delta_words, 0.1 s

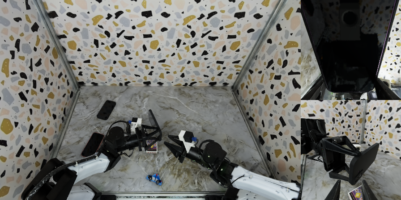R 89 657 337, -86 3 51, 51 0 86, 33. L 35 672 372, 95 4 31, 2 -100 5, 74. Camera 889, 1 76 65, 100 -1 0

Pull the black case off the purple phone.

R right 1 up 5 away 2 cw 1 tipleft 1 close 1 L right 1 up 8 tipaway 2 tipright 1 close 11
